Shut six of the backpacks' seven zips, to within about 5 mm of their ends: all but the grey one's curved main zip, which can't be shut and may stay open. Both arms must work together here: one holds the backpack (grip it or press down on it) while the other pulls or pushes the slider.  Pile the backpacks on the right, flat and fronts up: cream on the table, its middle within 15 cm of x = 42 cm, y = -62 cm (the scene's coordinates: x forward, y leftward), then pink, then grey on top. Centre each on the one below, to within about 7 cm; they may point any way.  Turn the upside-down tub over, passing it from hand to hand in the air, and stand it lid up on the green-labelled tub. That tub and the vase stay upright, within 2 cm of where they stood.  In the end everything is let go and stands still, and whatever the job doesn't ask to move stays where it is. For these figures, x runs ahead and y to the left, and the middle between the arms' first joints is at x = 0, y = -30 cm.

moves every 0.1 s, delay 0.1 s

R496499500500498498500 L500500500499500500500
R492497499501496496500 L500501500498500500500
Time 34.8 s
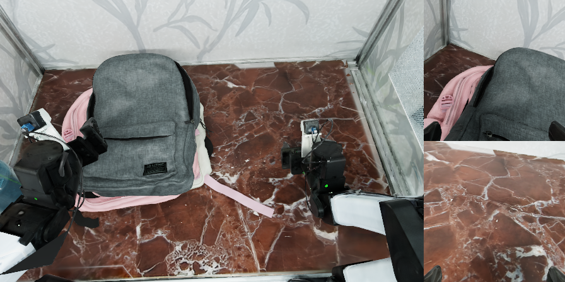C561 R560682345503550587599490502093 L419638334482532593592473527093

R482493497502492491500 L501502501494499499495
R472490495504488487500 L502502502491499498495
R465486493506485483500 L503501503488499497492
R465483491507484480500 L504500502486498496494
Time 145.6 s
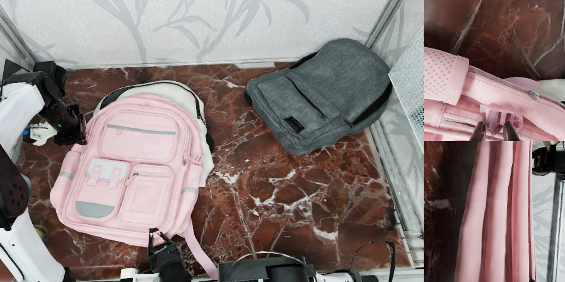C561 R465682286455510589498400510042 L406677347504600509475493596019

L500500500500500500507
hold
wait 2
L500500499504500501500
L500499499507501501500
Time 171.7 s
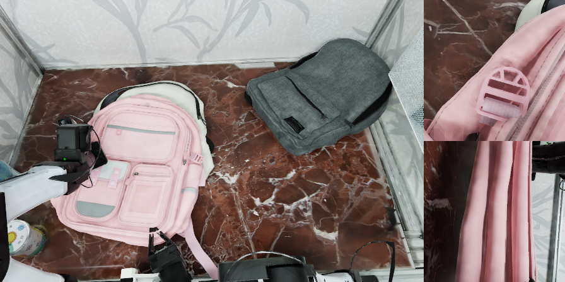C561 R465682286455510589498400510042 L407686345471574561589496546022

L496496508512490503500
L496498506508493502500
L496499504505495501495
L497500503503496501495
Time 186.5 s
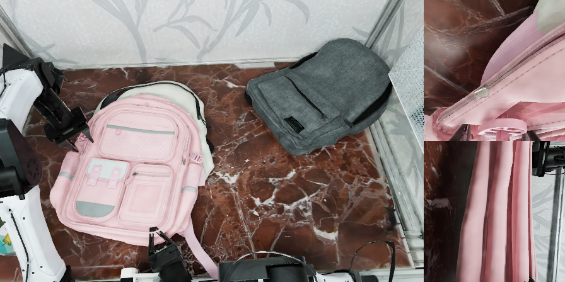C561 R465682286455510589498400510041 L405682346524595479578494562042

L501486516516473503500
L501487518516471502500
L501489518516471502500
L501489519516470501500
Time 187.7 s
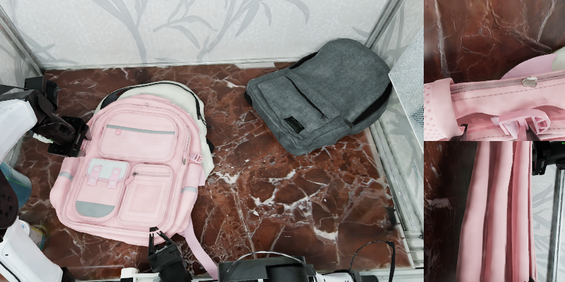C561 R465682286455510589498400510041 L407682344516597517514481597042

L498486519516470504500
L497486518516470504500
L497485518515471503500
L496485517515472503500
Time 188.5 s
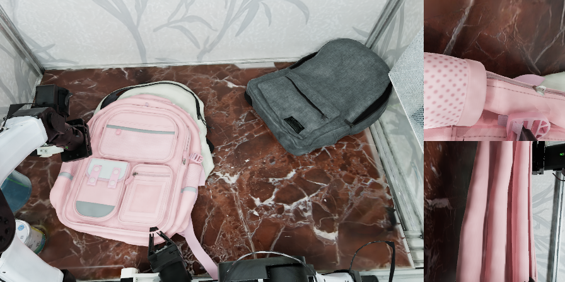C561 R465682286455510589498400510041 L407683345501595531476470592037

L498485512508497501495
L498485511508498501495
L499487509507499501495
L500491507505499501500
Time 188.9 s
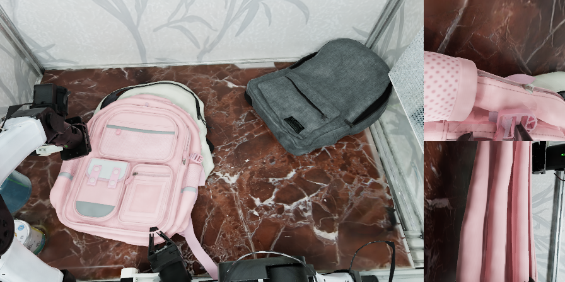C561 R465682286455510589498400510041 L407680347499593536474465590030

L500497503
hold
L501502499
hold
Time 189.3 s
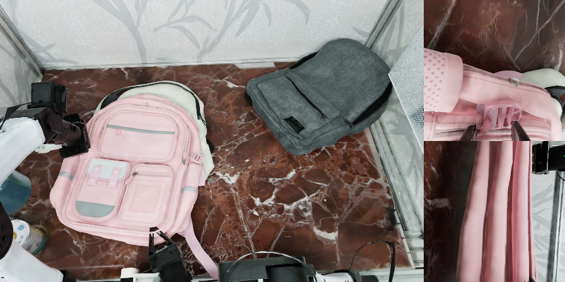C561 R465682286455510589498400510041 L407679347498592538473463589029

L501501500499501500495
L500501500499501500495
L500501500499500500495
L500501500499500500495
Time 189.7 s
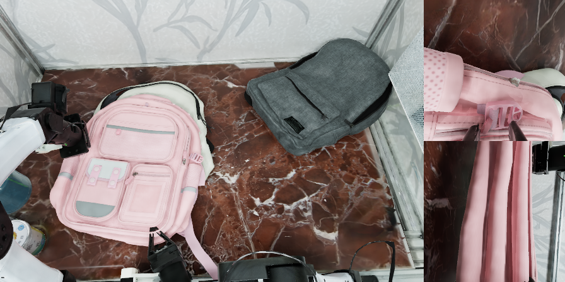C561 R465682286455510589498400510041 L407679347498592538473463589024

L500501500499500500495
L500501500499500500495
hold
hold
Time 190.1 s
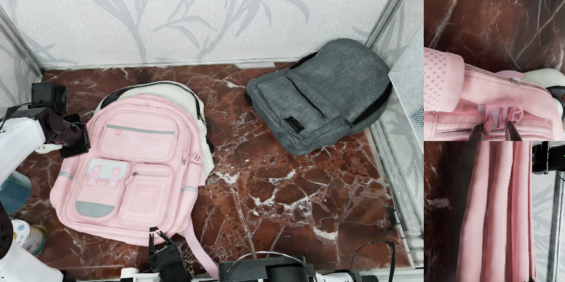C561 R465682286455510589498400510041 L407679347498593538473463589017

hold
hold
hold
L500502500500500500495
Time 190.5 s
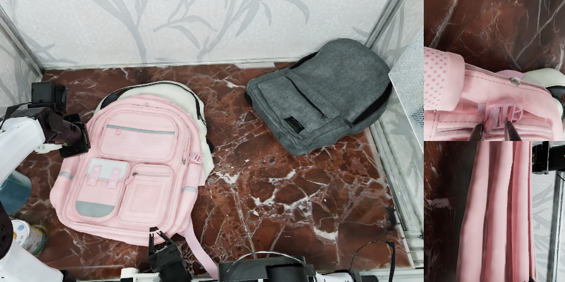C561 R465682286455510589498400510041 L407679347498593538473463589017

L500502500500500500495
L500501500500500500495
L500501500500500500495
L500501500500500500495
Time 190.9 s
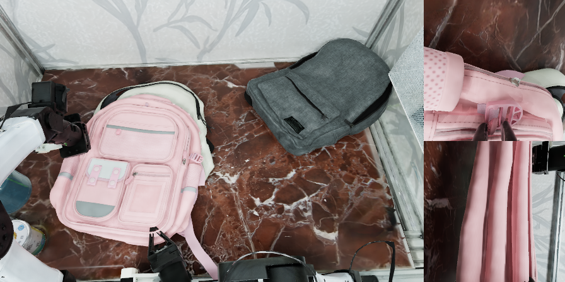C561 R465682286455510589498400510041 L407679347498593537473463589008

L500501500500500500495
L500501500500500500495
L500501500500500500495
L500501500500500500495
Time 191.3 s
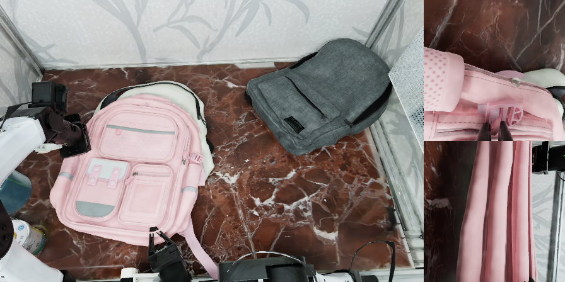C561 R465682286455510589498400510041 L407679347498593537474464589007

L500500500500500500508
hold
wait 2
L500500501496504499500
L500500503491507498500
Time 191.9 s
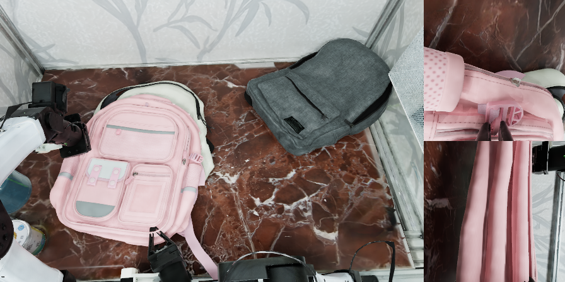C561 R465682286455510589498400510041 L407679347498593537474464590007

L500500505486511497500
L501499505484513496500
L500500502481515495500
L499500500479516496500
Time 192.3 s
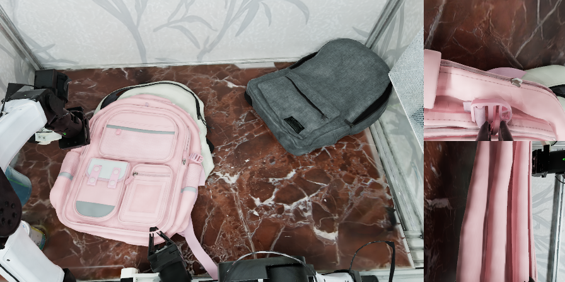C561 R465682286455510589498400510041 L407678351504597523483478596007

L498500498478516497500
L497501496478516498500
L496501493484512498514
L496501490490508499507
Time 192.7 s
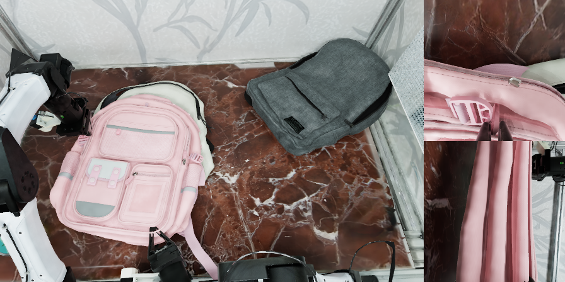C561 R465682286455510589498400510041 L407678356508600505497496600011

L497501486493504499500
L497498486494502499500
L497498489495501499500
L497497490496500499500
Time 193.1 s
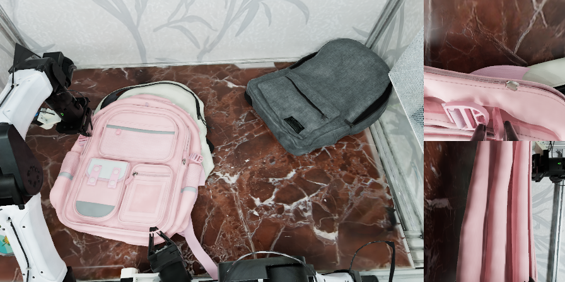C561 R465682286455510589498400510041 L407679354509600501501499600014

L497498493497500499500
L498498498499501499500
L500497502501502499500
L502498506504504499500
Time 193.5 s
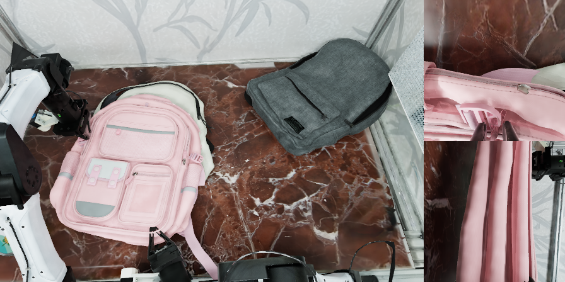C561 R465682286455509589498400510041 L406678353509600498501502600014

L503499508505504499500
L504499510506505499500
L505499512507506498500
L505499510506505498500
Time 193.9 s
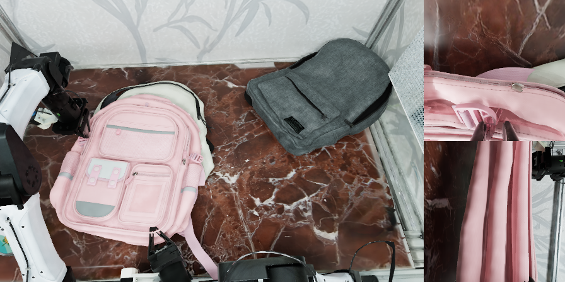C561 R465682286455509589498400510041 L406678354509600500506499600014

L505499509506503498500
L505498507505502499500
L505499505504501499500
L505498504503501499500
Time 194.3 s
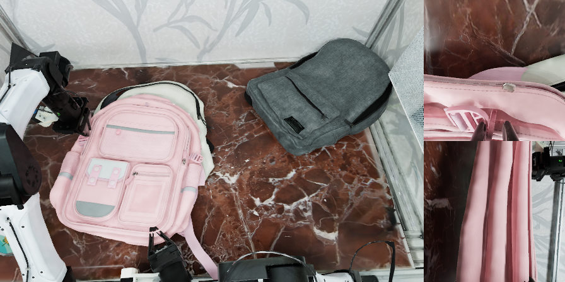C561 R465682286455509589498400510041 L406679355509600502508497600014

L505498504503500499500
L504497504503500499500
L503496503
L502495502
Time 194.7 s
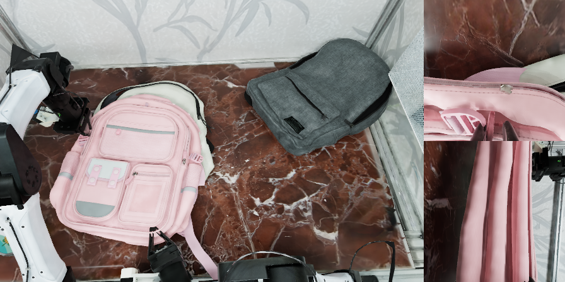C561 R465682286455509589498400510041 L406679356510599503508496600014

L501495501
L501495501
L501497500
hold
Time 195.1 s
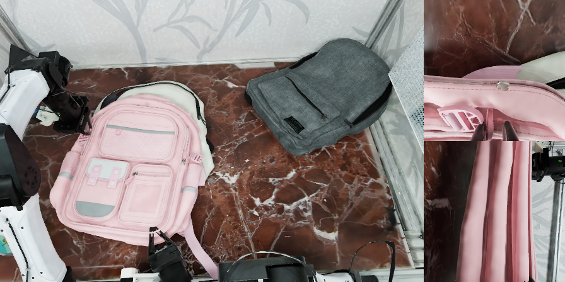C561 R465682286455509589498400510041 L406678356510599505508494600014

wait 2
L501499502500504500500
L502498504500507500500
L503497507501508500500
L503498509500509499500
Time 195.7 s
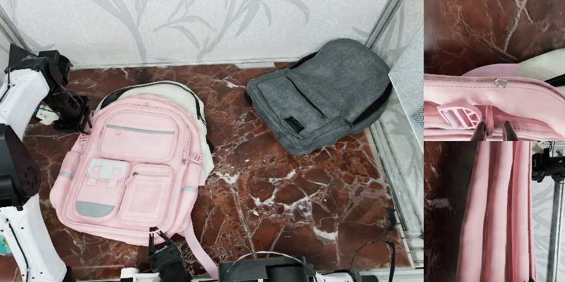C561 R465682286455509589498400510041 L407677357510599506511493599014

L503502505499507499500
L503508504497507499500
L504514502495507500500
L503514503495506500500
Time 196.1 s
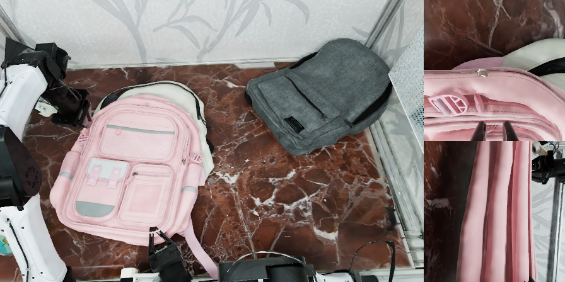C561 R465682286455509589498400510041 L408674360511599509517489598014

L504514504496506500500
L503513503496507500500
L502513502496505500500
L501513501495504500500
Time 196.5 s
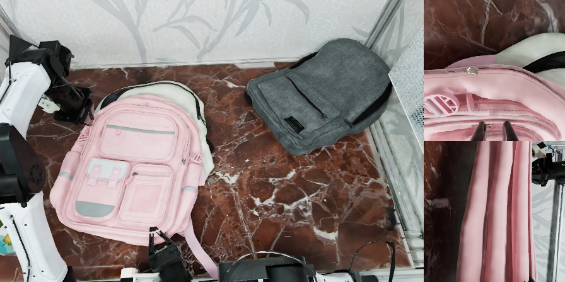C561 R465682286455509589498400510041 L409674362511599509522489597014

L501514499495503500500
L500514499495502499500
L500514498495502499500
L500514498495502500500
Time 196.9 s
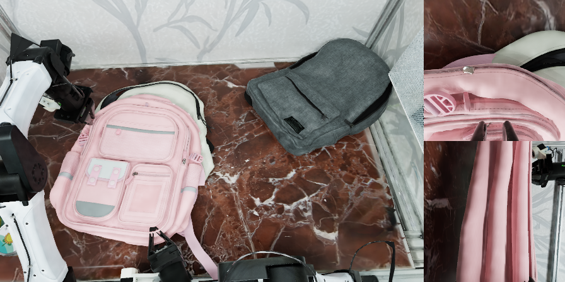C561 R465682286455509589498400510041 L409674362512599508523490597014

L499513499496501500500
L499508499
L499502500
hold
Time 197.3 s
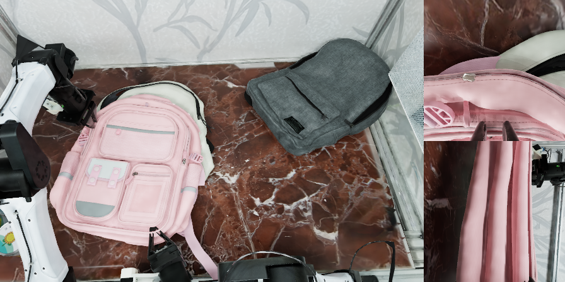C561 R465682286455509589498400510041 L409677362512599504524493597014

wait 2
L498495500499499500504
L497490499
L493488495497495501506
L491490489495491501500
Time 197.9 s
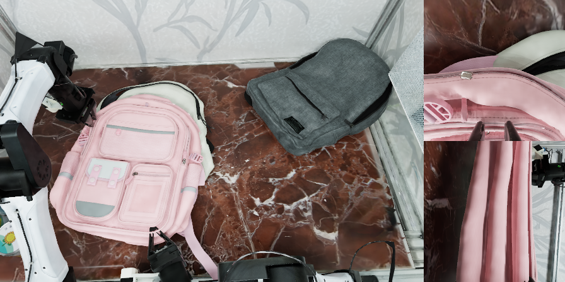C561 R465682286455509589498400510041 L409675363512599504524493597019

L488497485493487502500
L485502482491484502500
L486507485493486503500
L489511487495489502500
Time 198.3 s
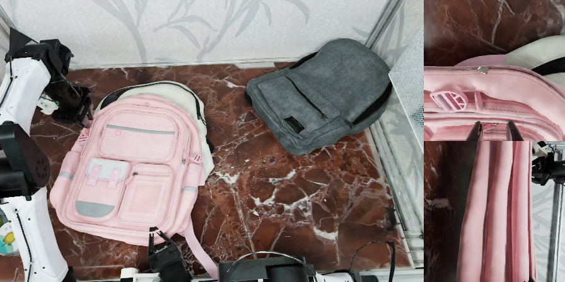C561 R465682286455509589498400510041 L407674359512599500514498599020

L493514490496493502500
L495511495499495502500
L495504502502496502495
L495501503503498502495
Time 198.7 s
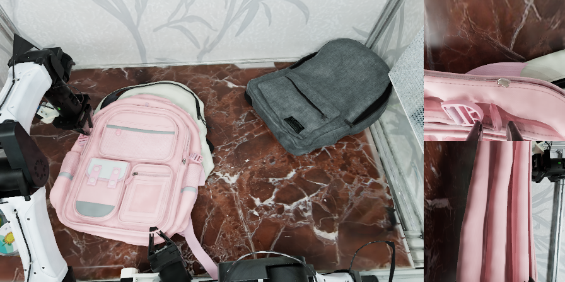C561 R465682286455509589498400510041 L407679356512599495511503599019

L496498505503500502495
L497498506502501502500
L498498507502503502500
L500498509502505502500
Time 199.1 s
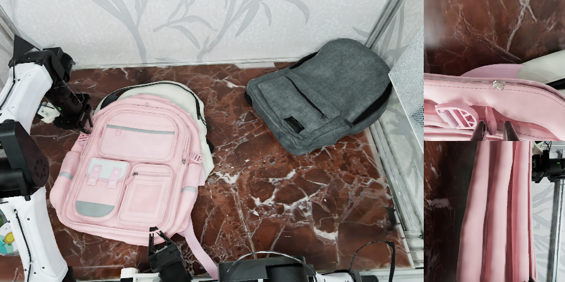C561 R465682286455509589498400510041 L407678358512599497511501599015

L499500507501504502500
L500500509502505502500
L501500512503505502500
L501500512503505502500
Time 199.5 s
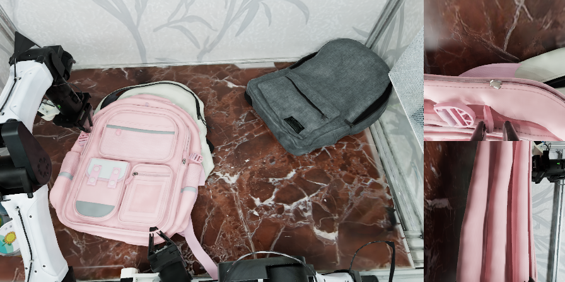C561 R465682286455509589498400510041 L407678358512599495515503599015

L501500511504503502500
L500500509504502502500
L499500508504501502500
L499500508504501502500
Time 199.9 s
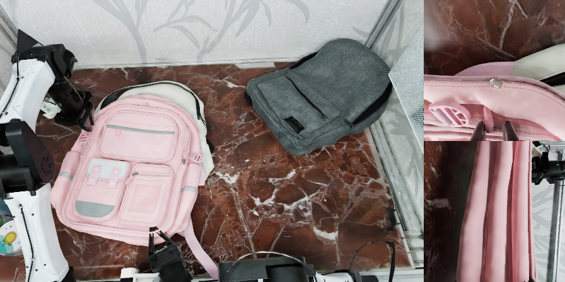C561 R465682286455509589498400510041 L407678359512599494517503598015

L499500508504501502500
L499500508504501502500
L499500507503500501500
L499500506503500501500
L499500506
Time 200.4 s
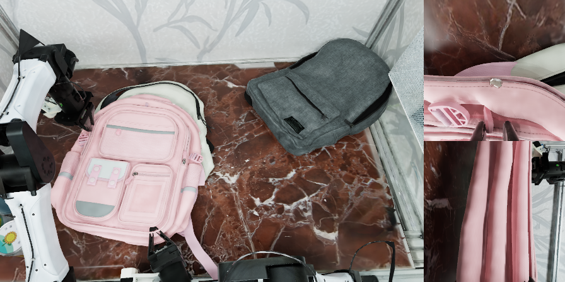C561 R465682286455509589498400510041 L407678360510599495518503598015

L499500506
L499500505
L499500505
L499500505
L499500504
L499500504
L499500504
L499500503
L499500503
L499500503
L499499503
L499499503
L499499503
L499499502
L499499502
L499499502
L499499502
L499499502
L500499502
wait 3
L500499504503502499500
L501499506505505499500
L504499508505506499500
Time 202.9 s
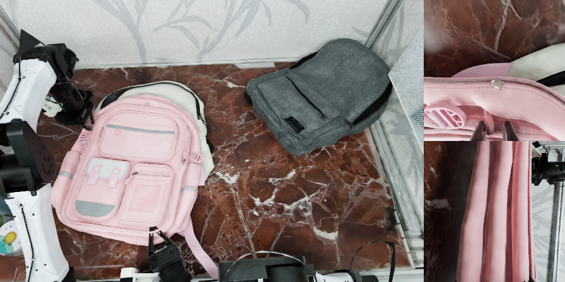C561 R465682286455509589498400510041 L407678360510599496519502598014

L506499511504507498500
L506498510503506498500
L507499511503506498500
L509502505499506498500
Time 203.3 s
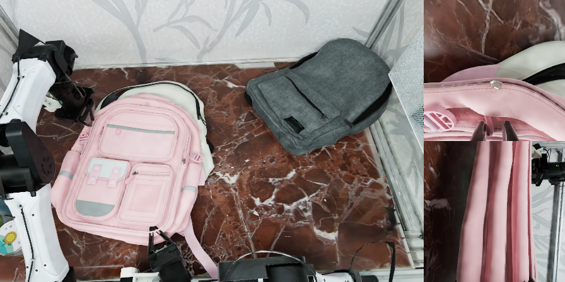C561 R465682286455509589498400510041 L407677365509600504525494597014

L507505497496505498500
L508506493493505497500
L510509484489506497500
L511510475485506497500
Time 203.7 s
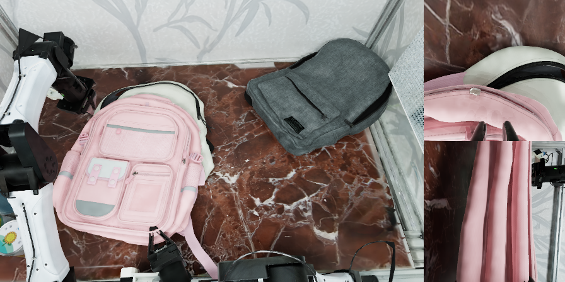C561 R465682286455509589498400510041 L407675374508598516529482594014

L511512468482504497500
L510511465481503497500
L508511463481502497500
L508511461481502497500
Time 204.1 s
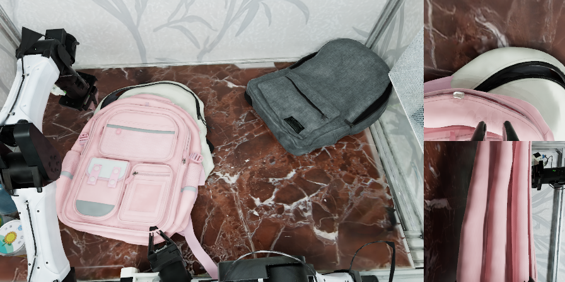C561 R465682286455509589498400510041 L408675376508598518531481593014

L508512460480502497500
L507512461481501497500
L506511463482501497500
L505507467484500497500
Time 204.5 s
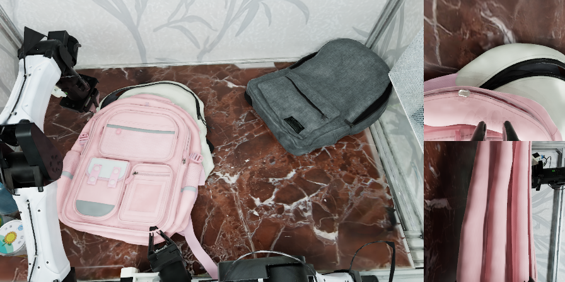C561 R465682286455509589498400510041 L409677374509599512532486594014

L504504472487500497500
L503502477489500498500
L502500482492500499500
L500500487494500500500
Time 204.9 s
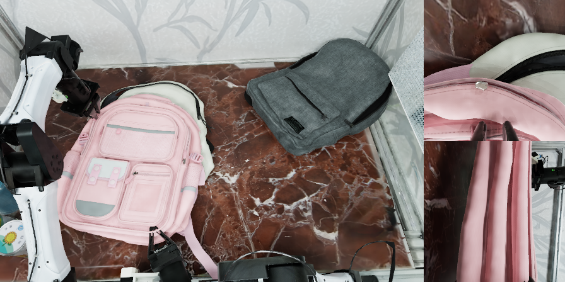C561 R465682286455509589498400510041 L410678370511599505532492594014

L500500489495500500500
L500500490496500500500
L500500492496500500500
L500500493497500500500
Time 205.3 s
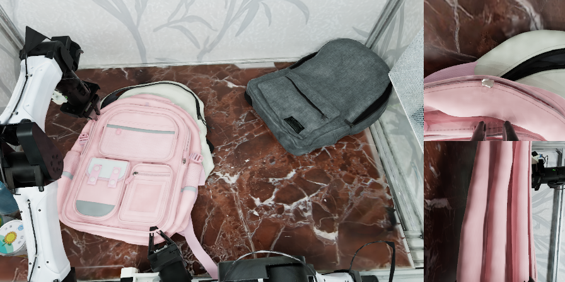C561 R465682286455509589498400510041 L410678368511599503532493594014

L500500494
L500501497
hold
hold
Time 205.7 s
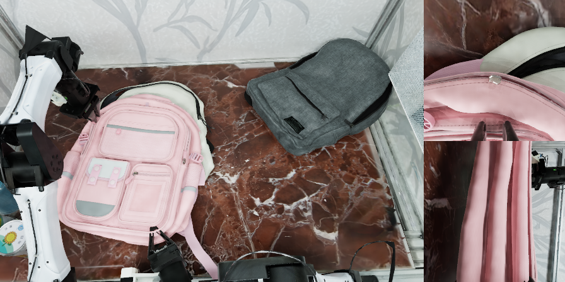C561 R465682286455509589498400510041 L410678367511599501532496595014

hold
hold
hold
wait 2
L500497500500499501495
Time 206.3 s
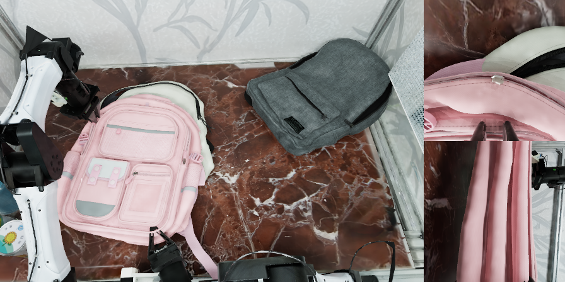C561 R465682286455509589498400510041 L410678366511599500532496595014

L500495499498499502495
L500498499498499501495
L501502500498498501495
L500504503500498501495
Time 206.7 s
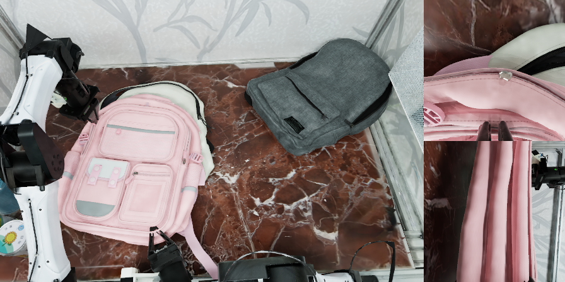C561 R465682286455509589498400510041 L410677364511599496532500595002

L501506505
L501508506
L501508506
L501507506
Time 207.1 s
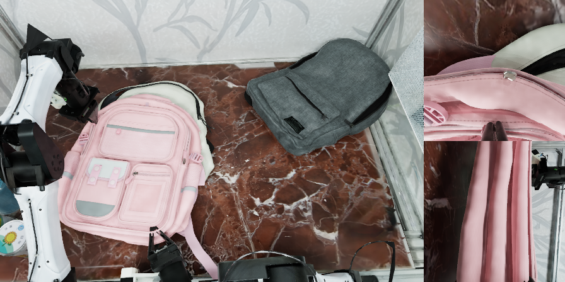C561 R465682286455509589498400510041 L410678364511599496532501595000

L501507506
L501507506
L501507506
L501506506
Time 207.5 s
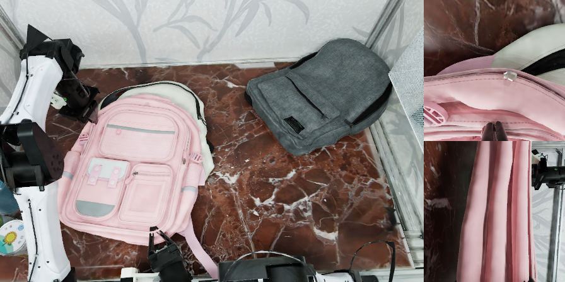C561 R465682286455509589498400510041 L410678364511599496532500595000

L501506506
L501506506
L501506506
L501506506
L501506506
L501506506
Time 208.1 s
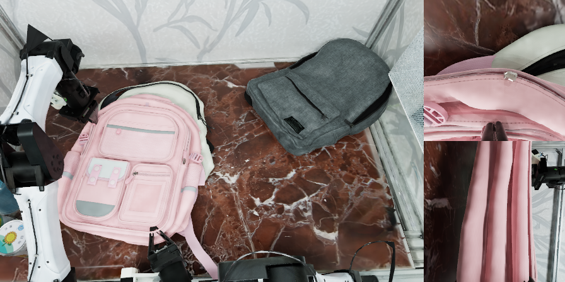C561 R465682286455509589498400510041 L410678364511599496531501595000

L501506506
L501501506502500501509
L501497506502500501509
L501497505504498500510
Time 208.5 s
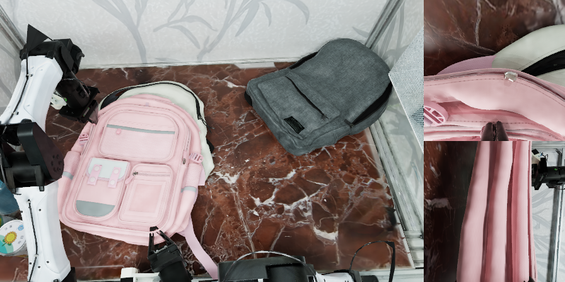C561 R465682286455509589498400510041 L410678364510599497531500595007

L501498503506497499500
L500498501511494497507
L500497499514492496505
L499497497517490495509
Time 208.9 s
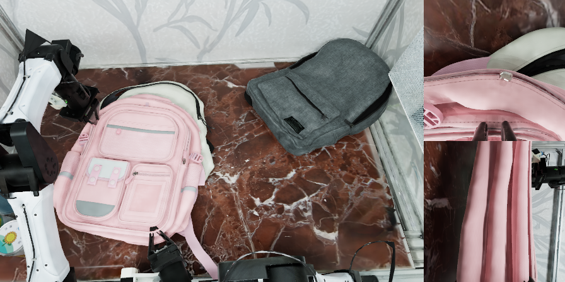C561 R465682286455509589498400510041 L410677364510599507527491596014

L500497496518488493507
L501496500521487493508
L501496501522486493505
L501497503522486493505
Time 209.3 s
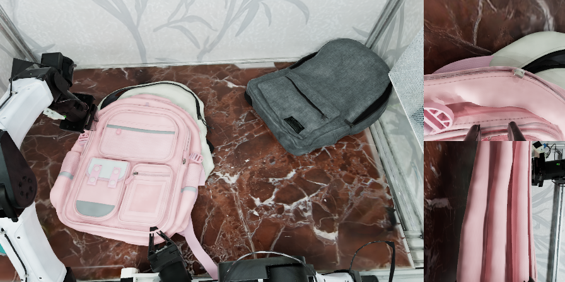C561 R465682286455509589498400510041 L410678360511596527515472595025

L500499504521486494500
L500501506514491495500
L500502509508494496500
L499503509504497497500
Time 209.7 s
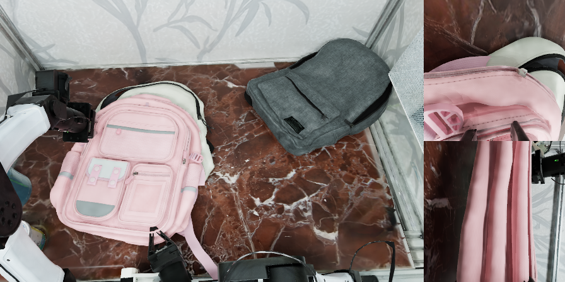C561 R465682286455509589498400510041 L410679359510590542504457590028

L499503508503498498495
L499502507503499498495
L499502507503499498495
L499502507502500498495
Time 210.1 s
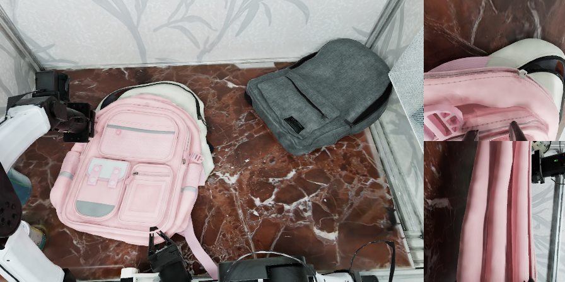C561 R465682286455510589498400510041 L410679360510590543503457590024

L499502506502500498495
L499502506502500498495
L499502506502500499495
L500502505
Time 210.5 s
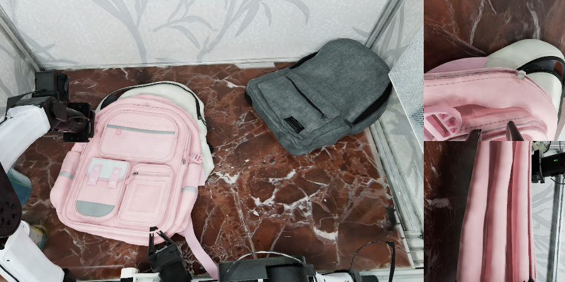C561 R465682286455510589498400510041 L410679360510590543502456590019

L500502505
L500502505
L500503505
L500502505
L500502505501500499495
L500502505501500499495
